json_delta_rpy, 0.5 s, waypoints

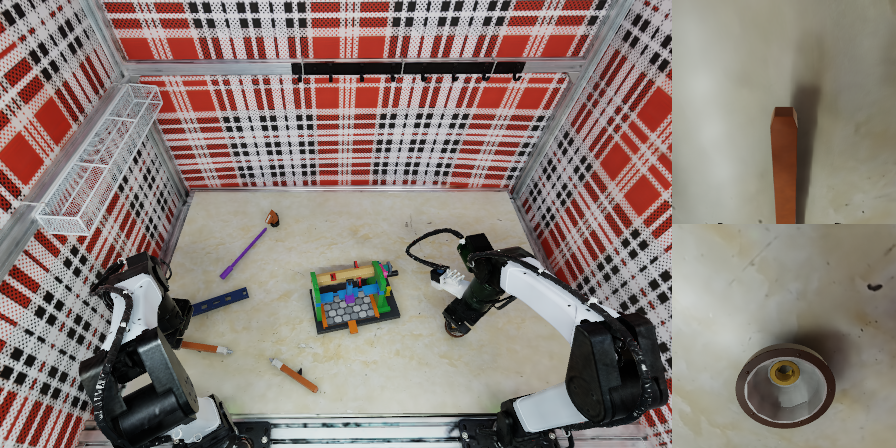R 244 -246 83, 1 6 -100, 66 -75 -4, 81. L 199 423 93, -1 4 -100, 100 -9 -1, 41. Camera -121 64 886, 64 -1 -77, -1 -100 0

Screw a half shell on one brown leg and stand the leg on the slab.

{"right": {"rotation": {"roll": -0.4, "pitch": -0.1, "yaw": 0.3}, "grip": 0.91}, "left": {"position": {"x": 2.3, "y": -5.0, "z": -10.4}, "rotation": {"roll": -1.8, "pitch": -0.9, "yaw": 0.5}, "grip": 0.46}}
